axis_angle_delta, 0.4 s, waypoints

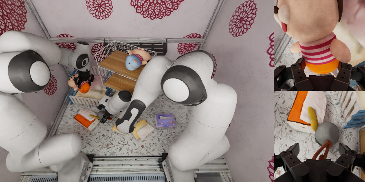R 285 158 119, 15 49 -86, 94 -35 -3, 85. L 498 334 190, -19 23 -96, 60 -74 -30, 64. Camera -140 -48 878, 65 -2 -76, -2 -100 1

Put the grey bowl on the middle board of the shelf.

right position: 3.6 2.5 -4.5; rotation: -0.72 -0.52 0.46 2.1; gripper: 8.5
left position: -5.3 0.4 12.7; rotation: -0.41 0.04 -0.91 14.9; gripper: 2.4
